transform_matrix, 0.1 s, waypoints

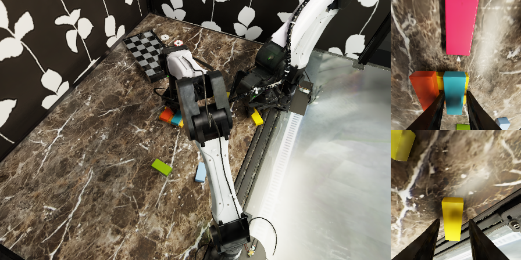R 72 -142 19, 0 -1 -100, -73 -68 1, 51. L 305 -20 31, -1 2 -100, -100 -1 1, 38. Camera 27 455 740, 24 -51 -83, -91 -42 0
right matrix: 0.685 -0.729 0.000 0.072 -0.729 -0.685 -0.008 -0.142 0.006 0.006 -1.000 0.019; gripper: 0.051
left matrix: 0.008 -1.000 -0.010 0.305 -1.000 -0.008 0.015 -0.020 -0.015 0.010 -1.000 0.031; gripper: 0.038

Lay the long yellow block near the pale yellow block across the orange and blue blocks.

right matrix: 0.686 -0.728 0.002 0.074 -0.728 -0.686 -0.005 -0.139 0.005 0.002 -1.000 0.017; gripper: 0.046
left matrix: 0.000 -1.000 -0.008 0.305 -1.000 0.000 0.010 -0.019 -0.010 0.008 -1.000 0.053; gripper: 0.036
